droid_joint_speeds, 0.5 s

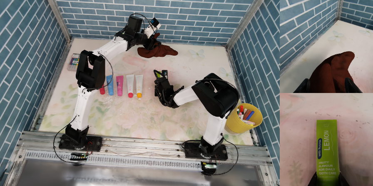R joints 40 109 41 24 29 24, 363 -95 13, 79 5 -61, 8 -100 1, 27. L joints -25 133 117 -14 29 15, 544 -44 198, 47 -76 -44, -85 -53 1, 50. Camera -180 18 830, 51 2 -86, 6 -100 2

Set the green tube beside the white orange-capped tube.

[-0.19, -0.47, -0.08, -0.29, -0.38, -0.38, 0.89, -0.01, -0.02, -0.03, 0.00, 0.01, 0.01, 0.66]
